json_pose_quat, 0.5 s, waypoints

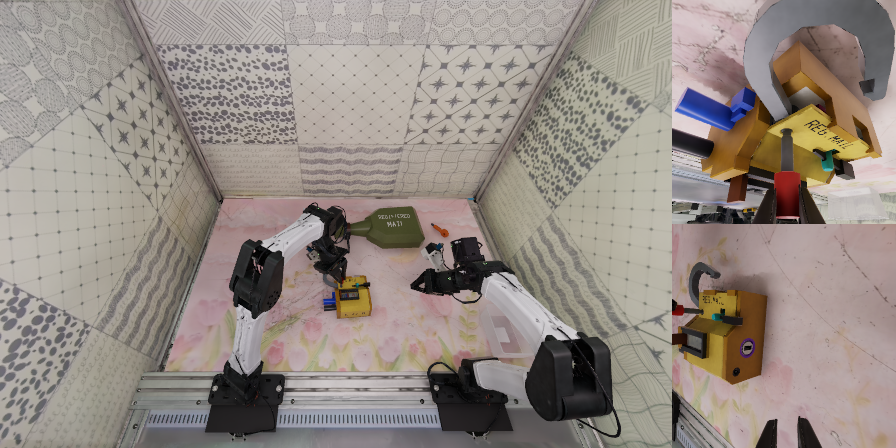R 249 -184 126, 24 60 -76, 17 -80 -58, 14. L 289 45 102, -32 -36 -88, 76 -65 -1, 14. Camera -128 62 882, 63 0 -77, 0 -100 0
{"right": {"position": [0.249, -0.184, 0.126], "rotation": [0.313, -0.938, -0.040, -0.143], "gripper": 0.014}, "left": {"position": [0.289, 0.045, 0.102], "rotation": [0.101, 0.880, 0.405, -0.226], "gripper": 0.014}}

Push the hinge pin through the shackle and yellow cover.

{"right": {"gripper": 0.013}, "left": {"position": [0.289, 0.044, 0.088], "rotation": [0.102, 0.880, 0.405, -0.225], "gripper": 0.000}}
